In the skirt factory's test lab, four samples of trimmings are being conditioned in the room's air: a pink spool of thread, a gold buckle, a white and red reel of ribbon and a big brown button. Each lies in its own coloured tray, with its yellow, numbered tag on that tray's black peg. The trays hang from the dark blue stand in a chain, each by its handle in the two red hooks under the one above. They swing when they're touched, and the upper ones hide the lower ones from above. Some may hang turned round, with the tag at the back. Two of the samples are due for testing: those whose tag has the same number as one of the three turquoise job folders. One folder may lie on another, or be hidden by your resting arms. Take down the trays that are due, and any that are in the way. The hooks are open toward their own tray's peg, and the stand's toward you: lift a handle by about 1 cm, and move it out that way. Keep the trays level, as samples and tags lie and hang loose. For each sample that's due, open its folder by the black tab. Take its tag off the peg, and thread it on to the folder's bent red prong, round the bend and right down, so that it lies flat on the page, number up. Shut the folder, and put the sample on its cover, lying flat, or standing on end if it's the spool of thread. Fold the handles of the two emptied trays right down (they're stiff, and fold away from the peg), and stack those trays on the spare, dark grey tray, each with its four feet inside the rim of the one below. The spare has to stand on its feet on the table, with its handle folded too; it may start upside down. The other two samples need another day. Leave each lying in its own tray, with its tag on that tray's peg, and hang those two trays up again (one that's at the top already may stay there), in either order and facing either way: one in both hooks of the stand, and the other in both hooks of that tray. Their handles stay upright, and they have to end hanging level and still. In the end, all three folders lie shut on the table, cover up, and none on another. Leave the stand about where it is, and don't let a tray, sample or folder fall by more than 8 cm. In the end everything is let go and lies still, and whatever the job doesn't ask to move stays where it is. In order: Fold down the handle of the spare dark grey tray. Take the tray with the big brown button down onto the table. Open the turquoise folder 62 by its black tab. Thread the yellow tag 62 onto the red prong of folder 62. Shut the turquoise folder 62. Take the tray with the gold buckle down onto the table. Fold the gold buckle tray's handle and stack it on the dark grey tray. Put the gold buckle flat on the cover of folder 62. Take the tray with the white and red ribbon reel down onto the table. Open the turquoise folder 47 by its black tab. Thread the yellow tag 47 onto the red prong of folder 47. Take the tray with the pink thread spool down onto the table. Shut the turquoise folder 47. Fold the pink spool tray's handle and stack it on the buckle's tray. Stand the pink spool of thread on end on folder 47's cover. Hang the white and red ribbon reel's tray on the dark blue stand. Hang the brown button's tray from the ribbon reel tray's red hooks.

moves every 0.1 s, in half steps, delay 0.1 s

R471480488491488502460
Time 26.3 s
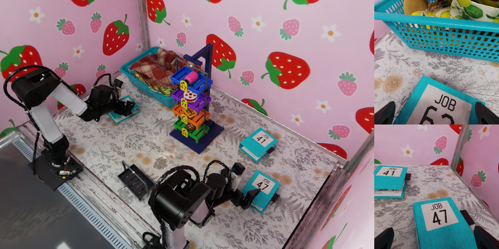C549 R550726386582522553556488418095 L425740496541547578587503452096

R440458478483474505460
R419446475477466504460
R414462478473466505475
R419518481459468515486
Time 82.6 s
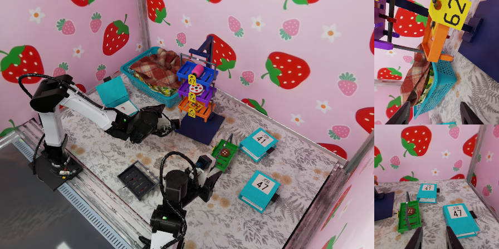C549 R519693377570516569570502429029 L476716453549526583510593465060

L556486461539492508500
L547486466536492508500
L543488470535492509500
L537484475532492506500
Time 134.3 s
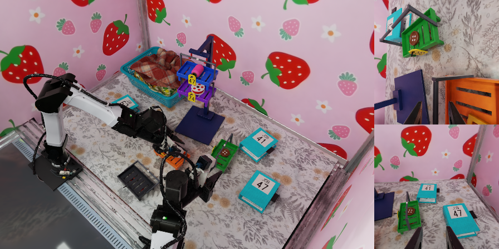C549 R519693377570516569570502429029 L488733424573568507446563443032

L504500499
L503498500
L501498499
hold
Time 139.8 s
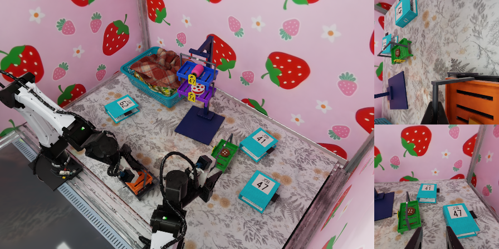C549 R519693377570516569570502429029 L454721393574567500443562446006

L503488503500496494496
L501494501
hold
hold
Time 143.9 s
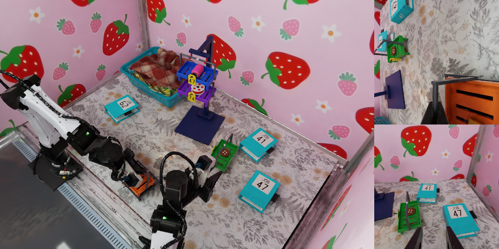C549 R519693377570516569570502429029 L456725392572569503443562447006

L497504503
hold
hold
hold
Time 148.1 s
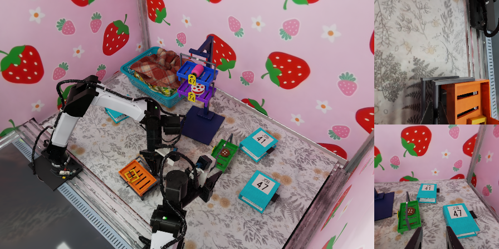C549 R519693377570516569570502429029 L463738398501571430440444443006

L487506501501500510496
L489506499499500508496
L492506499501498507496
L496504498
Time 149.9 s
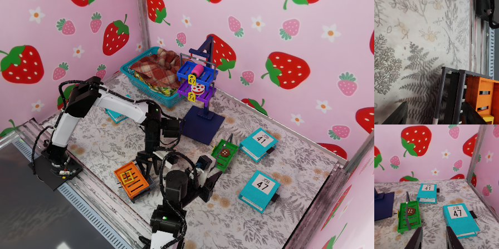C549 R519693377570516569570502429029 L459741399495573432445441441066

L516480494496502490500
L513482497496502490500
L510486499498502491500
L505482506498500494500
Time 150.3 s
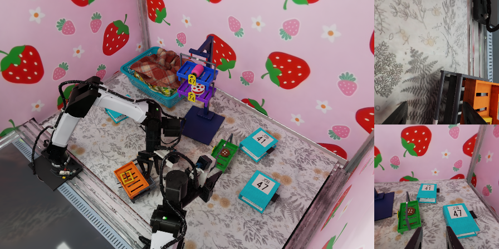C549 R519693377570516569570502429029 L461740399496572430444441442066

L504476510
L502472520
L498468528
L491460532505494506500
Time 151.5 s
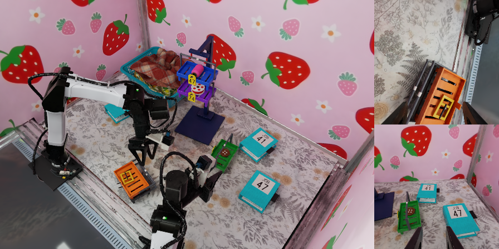C549 R519693377570516569570502429029 L457719400510580441463448423066

L468510509535442528500
L465514509537442526500
L468514509538440525500
L468518512538440525500
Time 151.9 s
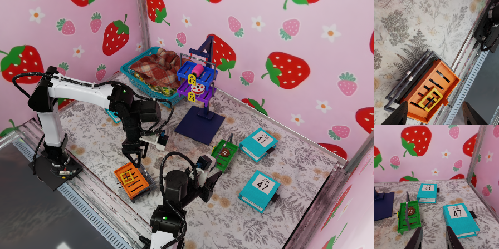C549 R519693377570516569570502429029 L451716396514589456489457410066

L467520514538438525500
L464526516538438525500
L461526519539438526500
L462526520538438525500
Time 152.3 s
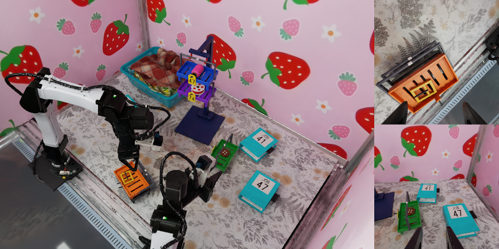C549 R519693377570516569570502429029 L447715393514595471514469406066

L463526522540438524500
L469522522541438522500
L472520522543440521500
L484530525536452516500
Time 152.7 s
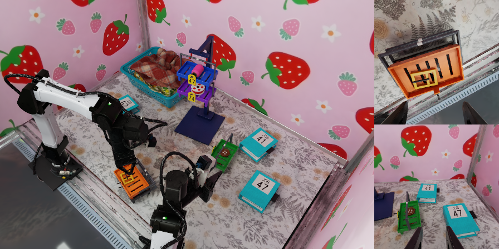C549 R519693377570516569570502429029 L442716391509599486538484409066

L493542528529464512500
L495548531525474510500
L495550528522480510500
L497552524521486508500
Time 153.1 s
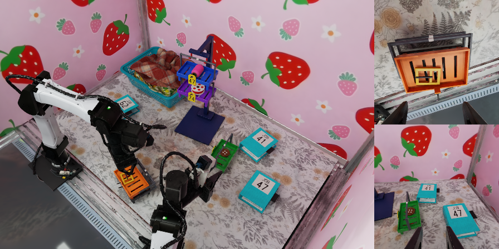C549 R519693377570516569570502429029 L442717391508599492549489413066

L497552521519488510500
L497552521518490508500
L499546520519490507500
L499542520518492505500
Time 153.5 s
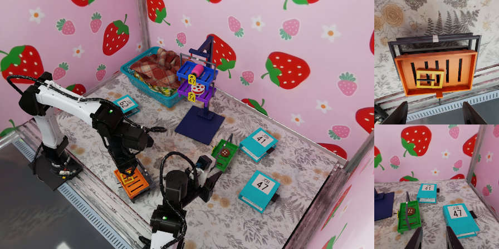C549 R519693377570516569570502429029 L442721391507600493552491415066

L499536520518494505500
L497534521517494507500
L497532521517494507500
L497532521517494507500
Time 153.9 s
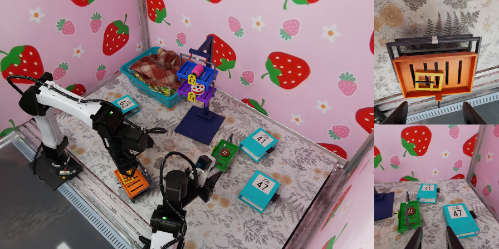C549 R519693377570516569570502429029 L442722391507600495553492415066

L497528518515494505500
L499516514511496504500
L499504508506498500500
L501500504
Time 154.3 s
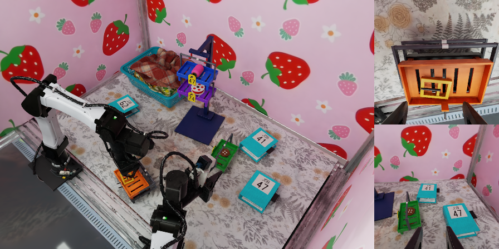C549 R519693377570516569570502429029 L442726393504600501555498416066

hold
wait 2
L485478492500516500500
L470456481500530500500
L471464483500530500500
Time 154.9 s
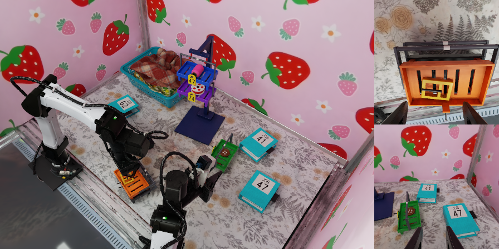C549 R519693377570516569570502429029 L441726393504600502553499415066

L481474490499522499500
L493486498497514497500
L494496500497510497500
L494502500497508497500
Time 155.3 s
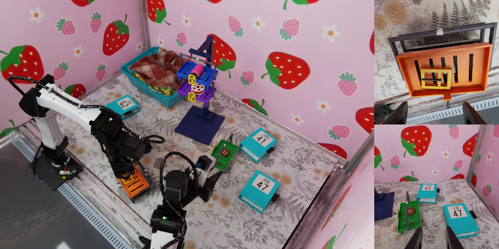C549 R519693377570516569570502429029 L438724391503600502545501410066

L497506500497508497500
L501502499496508496500
L503496497495506494500
L503492497496506496500
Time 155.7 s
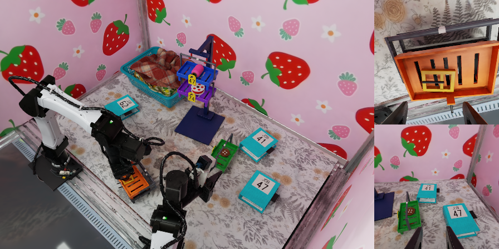C549 R519693377570516569570502429029 L437727391502600502543501410066

L501488499496504496500
L501488499496504496500
L501488499496504496500
L500488497496504496500
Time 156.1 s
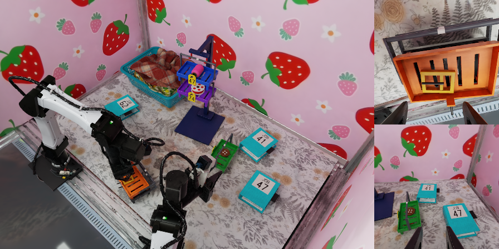C549 R519693377570516569570502429029 L437727391502600502542501409066

L500488497496504496500
L499492499
hold
hold
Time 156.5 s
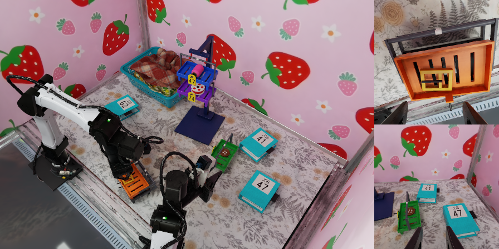C549 R519693377570516569570502429029 L437725391505600501541499409066

hold
hold
hold
L503508500
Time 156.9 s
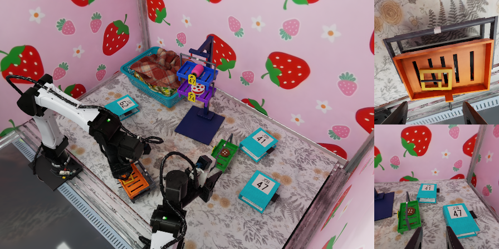C549 R519693377570516569570502429029 L437725391504600500540498409066

L504516502500496500500
L504524502
L507528502501494501500
L510526502500494500500
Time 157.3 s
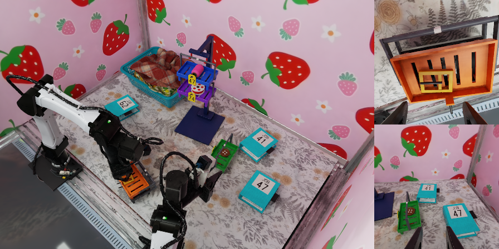C549 R519693377570516569570502429029 L437727391504600500540498409066

L511528501500494500500
L508530503501494501500
L507530505503492503500
L507530505503492503500
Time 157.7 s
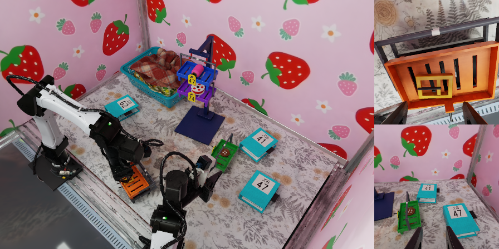C549 R519693377570516569570502429029 L438730391506600500540497409066

L507530505503492503500
L505530506503494503500
L505530506503494503500
L505532506503494503500
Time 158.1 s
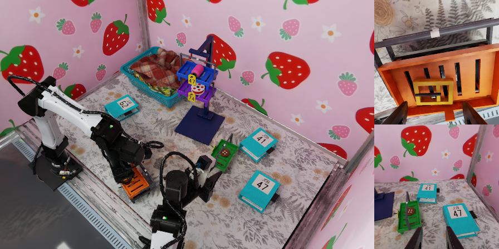C549 R519693377570516569570502429029 L438732391506600500541497409066

L505532506503494503500
L505526506503494503500
L505520506503494503500
L505516506503494503500
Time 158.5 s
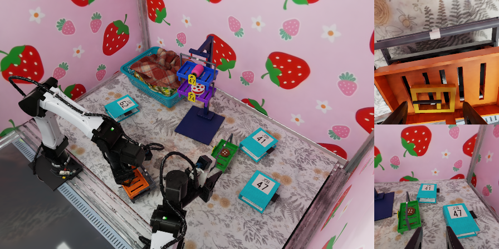C549 R519693377570516569570502429029 L438735391506600499541497409066

L502514506503494503500
L502512506503494503500
L501506504
hold
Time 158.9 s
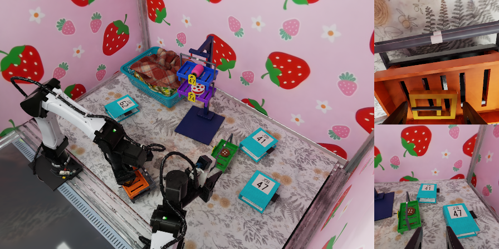C549 R519693377570516569570502429029 L438736391505600500543498410066

hold
hold
hold
L501500501500500500495
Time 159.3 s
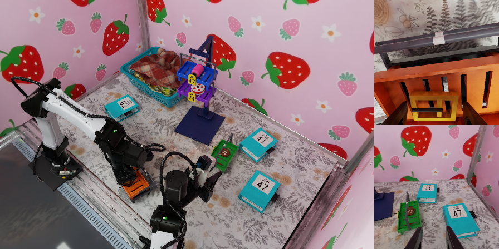C549 R519693377570516569570502429029 L438737391504600500544498410066

L501500501500500500495
L500500500500500500492
L500498500500502500492
L500498500500502500492
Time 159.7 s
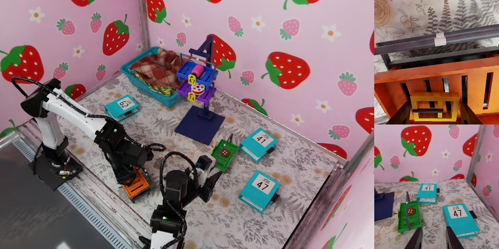C549 R519693377570516569570502429029 L439737391504600500544499410058

L500500500500502500492
L500500500500502500492
L500498500500500500492
L500498500500500500492
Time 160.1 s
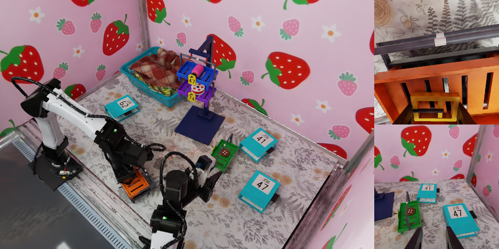C549 R519693377570516569570502429029 L439737391504600500544499410050

L500498500500500500495
L500500500500500500495
L500500500500500500506
hold
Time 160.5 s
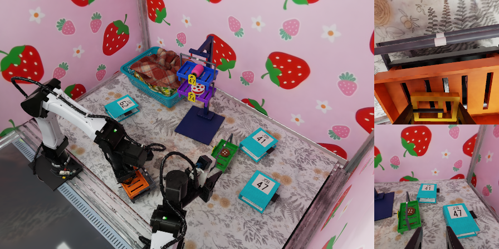C549 R519693377570516569570502429029 L439737391504600500544499410049

hold
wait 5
L500476500
L500452500
L498438510500504500500
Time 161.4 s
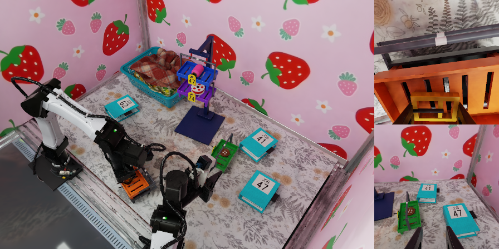C549 R519693377570516569570502429029 L438736391504600501544499410049

L496434522499508499500
L484450551500510500500
L477460574500512500500
L479470567499512499500
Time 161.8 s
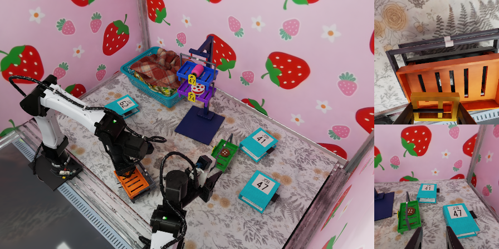C549 R519693377570516569570502429029 L439729396503600501543499410049

L474482571500514500500
L473488572500516500500
L474490579499516499500
L474488582499516499500
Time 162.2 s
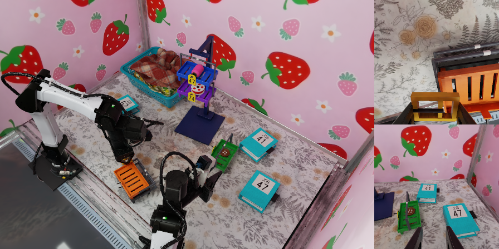C549 R519693377570516569570502429029 L436727409503600501541500409049

L477488579497518497500
L477490579497520497500
L481492551497518497500
L481492548497518497500
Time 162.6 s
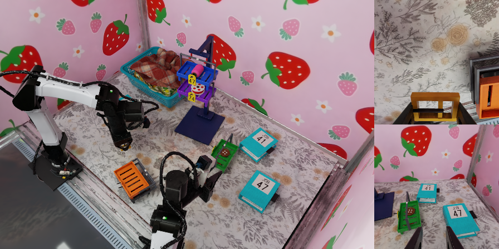C549 R519693377570516569570502429029 L433727426503600501539500408049

L481492554497518497500
L480492571497516497500
L484492551497512497500
L484494549497516497500
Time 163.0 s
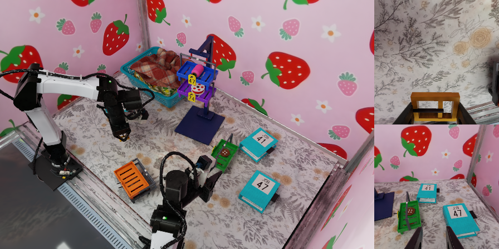C549 R519693377570516569570502429029 L430727436502600501537500407049

L485494556497516497500
L483496571496516496500
L490496555498512494500
L495496552499516496500
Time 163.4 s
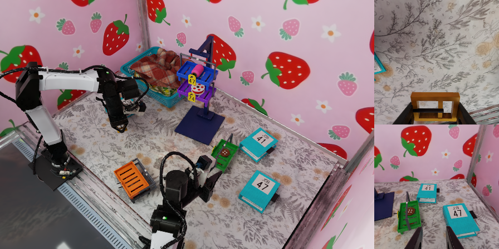C549 R519693377570516569570502429029 L426727449502600501535500406049

L499498559499516496500
L500498575498516494500
L502494560499512493500
L506494558501516492500
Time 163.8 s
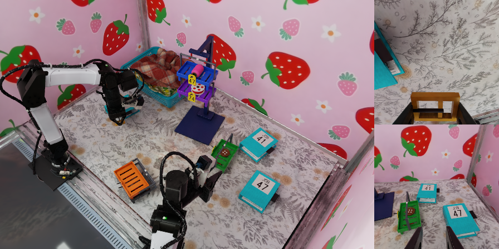C549 R519693377570516569570502429029 L423728459500600499533500405049

L506494564501516492500
L504498580501516492500
L505496563501512492500
L506498561501514492500
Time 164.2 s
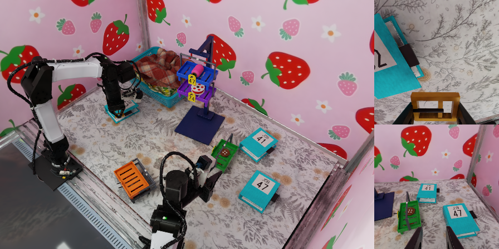C549 R519693377570516569570502429029 L420729470500600499530499405049

L507498566501516492500
L505500575501516492500
L503502564501512492500
L507504550501514492500
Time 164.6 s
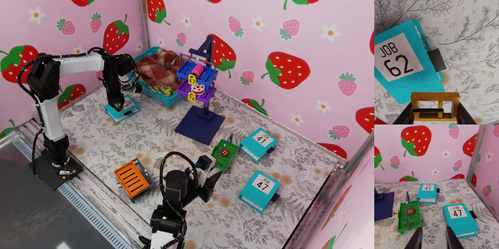C549 R519693377570516569570502429029 L418730481500600498526499403049

L512506540501516492500
L512506540502514490500
L513506536502512490500
L514502531502510490500
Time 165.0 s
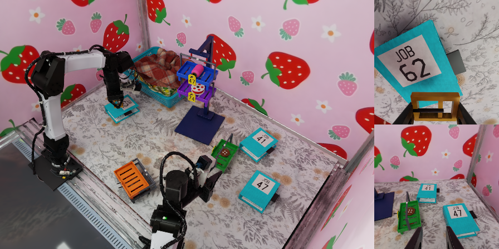C549 R519693377570516569570502429029 L417732486499600498522498402049

L517500528502510490500
L517500525502508490500
L516500524502508490500
L516498524502506490500
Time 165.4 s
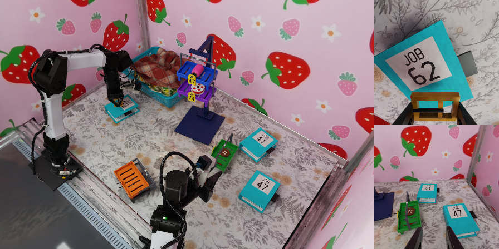C549 R519693377570516569570502429029 L416734489499600498519498402049

L516498524502506490500
L516496518502504490500
L518496511501504492500
L518494508501504492500
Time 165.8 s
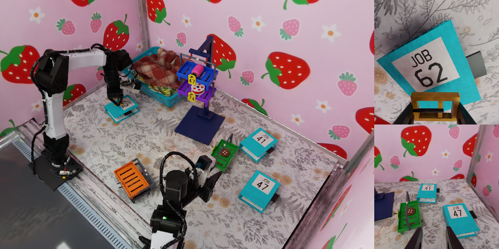C549 R519693377570516569570502429029 L416735491499600498517498402049

L519494507501504492500
L518492505501502492500
L517492504501502492500
L514494504501502492500
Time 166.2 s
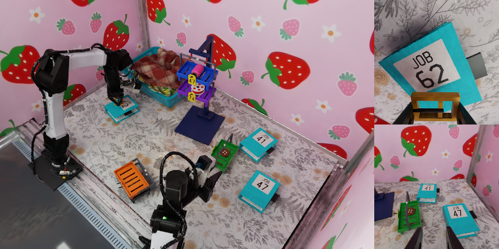C549 R519693377570516569570502429029 L417734492500600498517498401049

L510498502500502494500
L507498502
L504498502
hold
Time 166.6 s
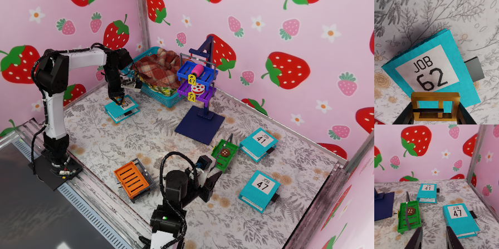C549 R519693377570516569570502429029 L418734492503600498516498401049

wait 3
L499512499
L500524497
L498530494
L495536491
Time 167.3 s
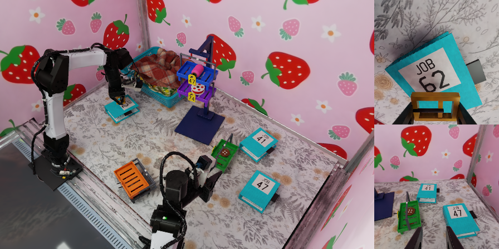C549 R519693377570516569570502429029 L419735493504600499516499401049

L494534490
L495532491
L495532491
L495532491
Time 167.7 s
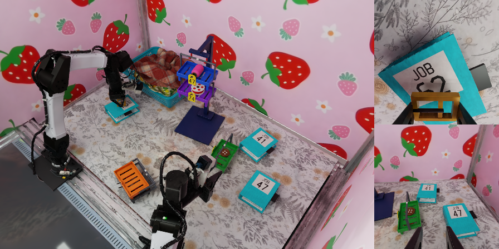C549 R519693377570516569570502429029 L418738493504600499516499401049

L495530491
L494524490
L494518490
L492516488
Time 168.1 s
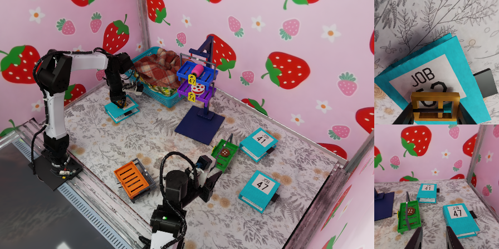C549 R519693377570516569570502429029 L419740493505600500516499401049

L492516488
L491516487
L494512490
L496506493
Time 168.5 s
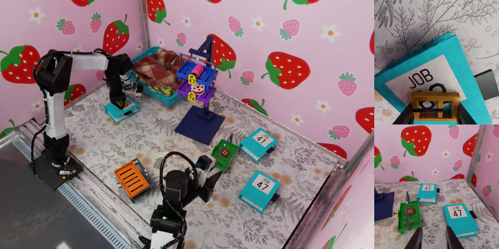C549 R519693377570516569570502429029 L418742492504600499516498401049

L499504496
L497504497
L497504497499500501520
L497504497499500501520
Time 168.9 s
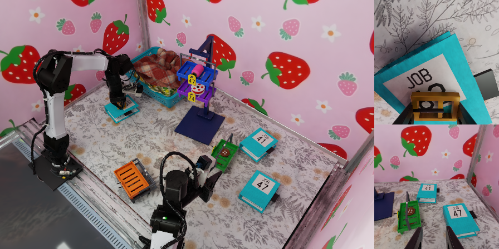C549 R519693377570516569570502429029 L418741492504600498516498401053

L496504498500500503513
L497504508
L497506508
L497506508
L497506508
L497504508
L497504508
L497504508
L497482505
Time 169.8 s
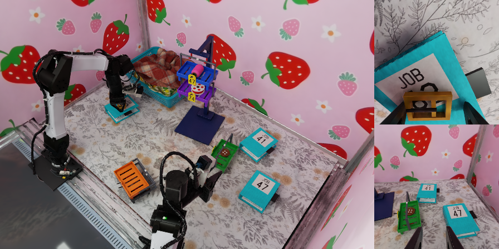C549 R519693377570516569570502429029 L418741490504600497515496401068

L497460505
L497438503
L499416501
L506410498499502490500
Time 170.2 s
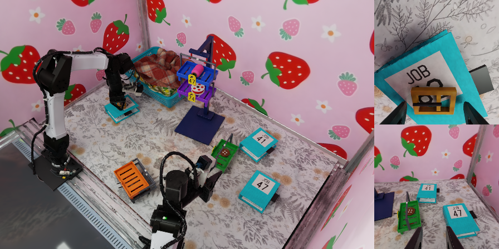C549 R519693377570516569570502429029 L418739492503600499515498401069

L511408488495506483500
L527412479493512468500
L546412473493516456500
L563408471493520447500
